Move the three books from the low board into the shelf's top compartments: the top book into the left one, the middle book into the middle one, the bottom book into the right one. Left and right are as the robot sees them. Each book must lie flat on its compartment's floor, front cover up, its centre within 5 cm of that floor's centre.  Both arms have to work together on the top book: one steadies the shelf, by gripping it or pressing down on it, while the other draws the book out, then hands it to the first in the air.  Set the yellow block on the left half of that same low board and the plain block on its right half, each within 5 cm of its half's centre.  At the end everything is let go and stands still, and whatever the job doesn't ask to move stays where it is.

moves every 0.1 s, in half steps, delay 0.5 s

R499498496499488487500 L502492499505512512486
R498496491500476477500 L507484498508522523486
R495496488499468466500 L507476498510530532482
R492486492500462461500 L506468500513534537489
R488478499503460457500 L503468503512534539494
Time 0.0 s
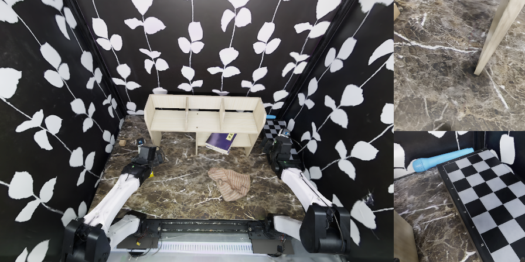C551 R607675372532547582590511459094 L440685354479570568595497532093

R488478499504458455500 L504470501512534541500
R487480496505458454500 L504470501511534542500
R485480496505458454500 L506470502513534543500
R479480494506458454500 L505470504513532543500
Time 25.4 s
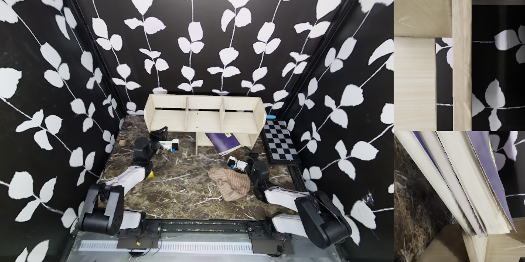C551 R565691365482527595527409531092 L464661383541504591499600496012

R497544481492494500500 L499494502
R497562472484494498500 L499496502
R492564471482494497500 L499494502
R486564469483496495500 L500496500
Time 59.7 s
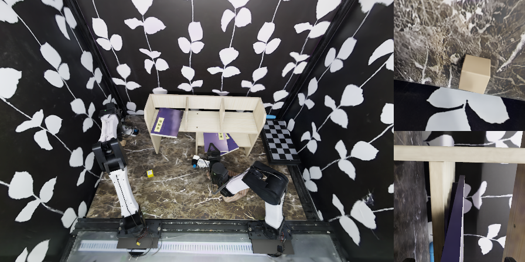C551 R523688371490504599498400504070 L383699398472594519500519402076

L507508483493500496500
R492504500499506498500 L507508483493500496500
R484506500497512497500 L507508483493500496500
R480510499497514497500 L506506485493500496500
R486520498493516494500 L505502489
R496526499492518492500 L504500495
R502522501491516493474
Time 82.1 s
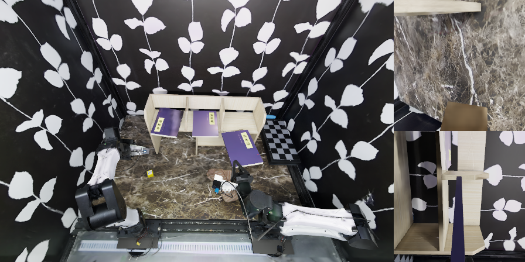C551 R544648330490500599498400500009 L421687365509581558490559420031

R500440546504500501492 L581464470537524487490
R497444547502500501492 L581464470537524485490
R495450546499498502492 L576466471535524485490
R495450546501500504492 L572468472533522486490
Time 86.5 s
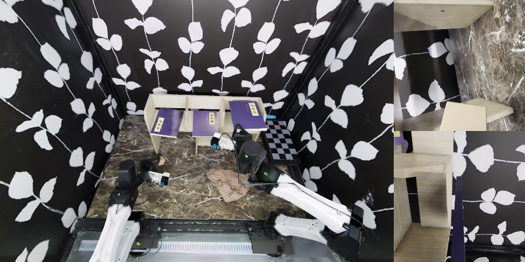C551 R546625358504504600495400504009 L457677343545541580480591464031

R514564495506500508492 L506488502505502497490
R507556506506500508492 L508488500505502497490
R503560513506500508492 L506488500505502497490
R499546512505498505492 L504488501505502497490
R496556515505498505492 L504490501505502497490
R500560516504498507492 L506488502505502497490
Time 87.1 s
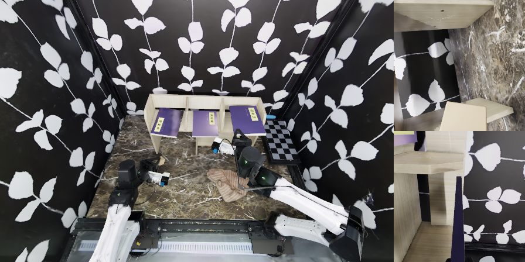C551 R547636357504504600495400504009 L457677343545541580480591464031

R503552513504498507492 L508488500505502497490
R502554515502498507492 L506488500505502497490
R501548519504498509492 L504488501505502497490
R501544525505498512492 L504488501505502497490
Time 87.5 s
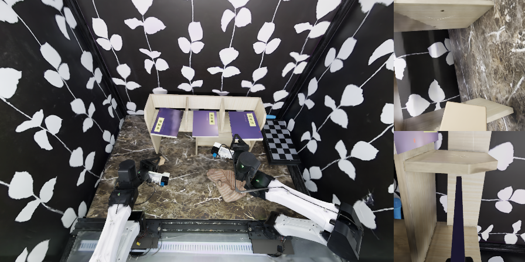C551 R548645359505504600495400504009 L457677343545541580481591464031

R502542530504498509492 L506490502505502497490
R499524535504498507492 L508488500505502497490
R497512541 L506488500505502497490
R497512541 L504488501505502497490
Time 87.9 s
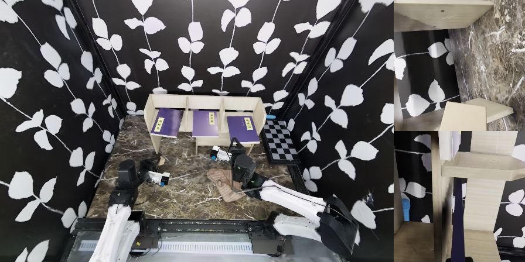C551 R548655362505505600495400506009 L457677343545541580481591464031

R497516541 L504488501507502498490
R496518528 L506488502507502498490
R495520517 L506488500507502498490
R496520507496496499516 L506488502507502498490
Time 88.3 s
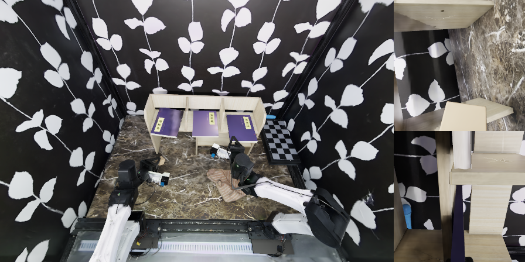C551 R548658367505502600500400502009 L457677343545541580481591464031

R495520505494496498516 L504490501505502497490
R495520503494496498535 L513492504505502497490
R498520501494498498522 L523496506505502497490
R500522492494498498532 L545500510505504495490
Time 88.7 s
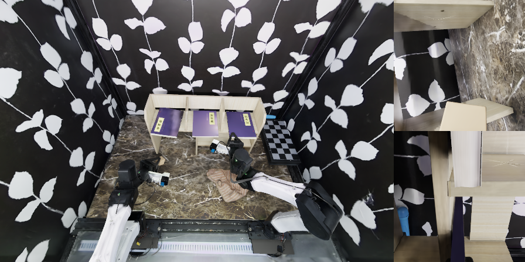C551 R549658373506501600500400501009 L457677343545541580481591464031

R502522484494500498521 L560504515505502495490
R502526457495500496516 L572500518510502494490
R505528431495500495505 L575490523514498494490
R505526421495500495500 L561480525517494492490
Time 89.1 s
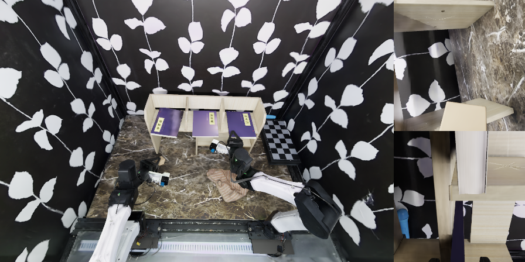C551 R548658373505501600500400501045 L459677343546540579480591465031

R517518422495504495500 L562468530520492489490
R529520427494508492500 L566460531523492486490
R535528425491510487500 L575454529525494484490
R531534440490508485500 L559452527523494484490
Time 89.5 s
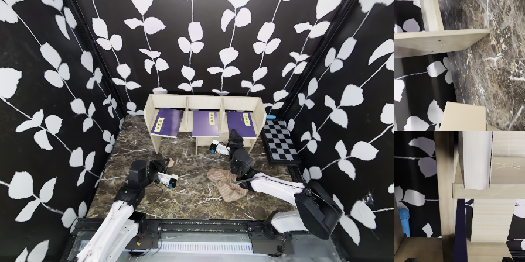C551 R548660369503502600499400502069 L472681343553542574477591465031

R546532453490510485500 L560448529524492482490
R561530461491512487500 L569438529524492480490
R569526459491514487500 L585438530524494480490
R557526468491512487500 L569434527522494479490
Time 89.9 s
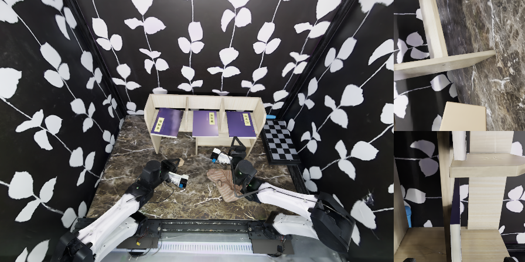C551 R549657357503499600501400499069 L484683345555540573476592468031

R561528475489512487500 L567434529523492477490
R569534482488510484500 L572440526521490477490
R582532481487510486500 L587448524518490478490
R560534485487506486500 L567452519516492480490
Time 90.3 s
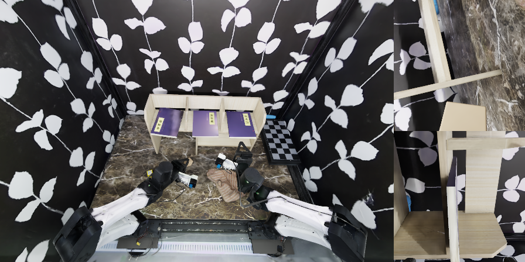C551 R556656350507498600502400498069 L496685346557538573475592471031

R553534490485504486500 L563448521516488480490
R557538495483504485500 L568448523516486480490
R573534497483506485500 L585454523516486480490
R553532496484502489500 L566458516514488481490
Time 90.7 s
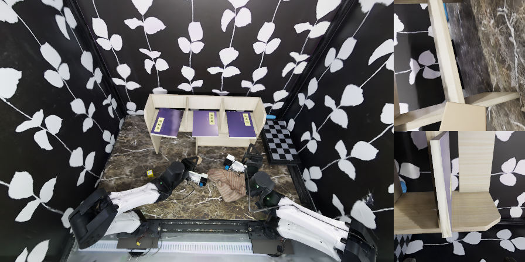C551 R568652347515497599503400496069 L508684348558533574477594476031

R544528498486498490500 L559458518514486481490
R545524502486496492500 L563456520512484480490
R562510501489500495500 L581458520512486480490
R548504499490498497500 L567464514511488482490
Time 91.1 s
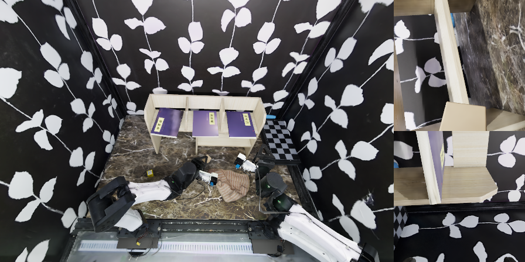C551 R580650345522496597502400496069 L520683350557529577479596479031

R539506500490494499500 L562472515508488486490
R545514502490494499500 L563476520508486488490
R558516501490496499500 L575480521508486488490
R539516502491494502500 L558484514505488489490
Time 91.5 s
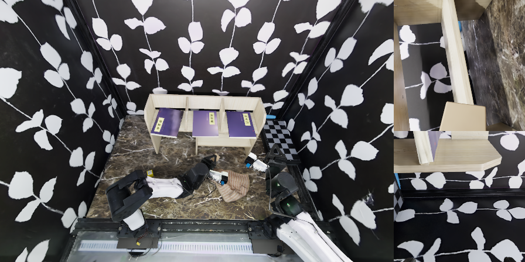C551 R593649344529496596500400496069 L531683352555526580482597482031

R521516506491488504500 L545484517505490491490
R514518510491486504500 L534480520505492491490
R522520510490492506500 L533478524505492489490
R520522510490494506500 L530484519503494490490
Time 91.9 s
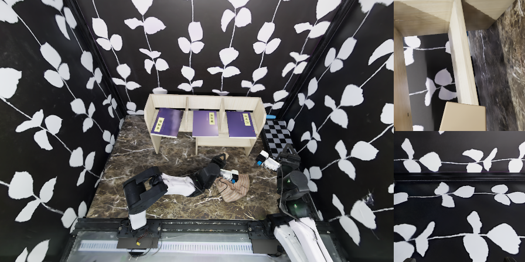C551 R605647343535496593498400497069 L542682354552522582484597484031

R510520509492492506500 L524488517502494492490
R509516507494492507500 L521486514502496492490
R511514505496494505500 L517486513502496492490
R509512507496496505500 L518488511502496492490
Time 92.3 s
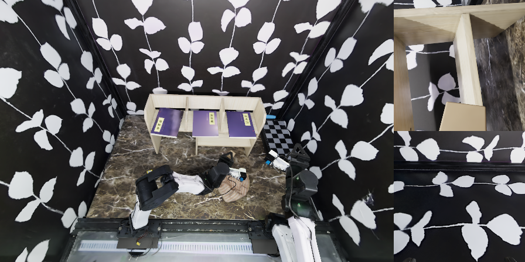C551 R612646343537497593497400498069 L549682357551520584486598485031

R509512507498496506500 L518488511502496492490
R511510505498498506500 L518488511502496492490
R510506503 L512488508502496494490
R501506502 L509488505502496494490
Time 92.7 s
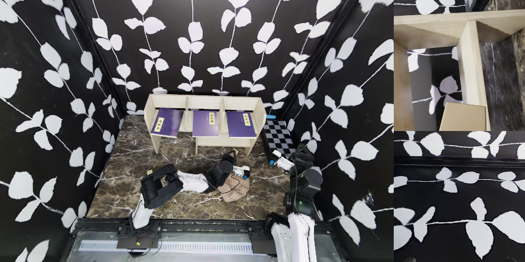C551 R615647343536499593498400500069 L553682359550519584487598486031

R497504503 L505488504502496494490
R497506503 L503488503502496494490
R497506503 L503490505502496494490
R498508501 L503488503502496494490
